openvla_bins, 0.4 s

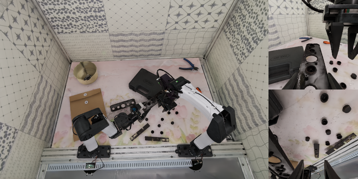R 166 112 888, -21 59 78, 58 72 -38, 35. L 71 106 905, 78 -55 32, 63 68 -37, 49. Camera 977, -2 -51 -86

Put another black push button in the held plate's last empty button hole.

141 167 180 125 128 132 99 127 127 128 128 128 128 68
